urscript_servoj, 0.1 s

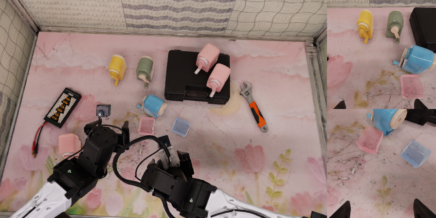R joints 69 92 60 -27 31 40, 216 18 119, 63 22 -75, 34 -94 1, 76. L joints -34 63 37 -13 -25 -19, 305 182 158, 80 -6 -59, -6 -100 2, 77. Camera 77 22 911, 35 1 -94, 5 -100 0
servoj([1.2063, 1.6019, 1.0423, -0.4754, 0.5393, 0.6934]) # right
rq_move(49) # right
servoj([-0.6007, 1.1071, 0.6422, -0.2320, -0.4376, -0.3364]) # left
rq_move(45) # left

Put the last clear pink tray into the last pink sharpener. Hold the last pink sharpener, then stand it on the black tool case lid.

servoj([1.1719, 1.8050, 1.2124, -0.4738, 0.6197, 0.8067]) # right
servoj([-0.4981, 0.9389, 0.5537, -0.3399, -0.4249, -0.3171]) # left
rq_move(46) # left
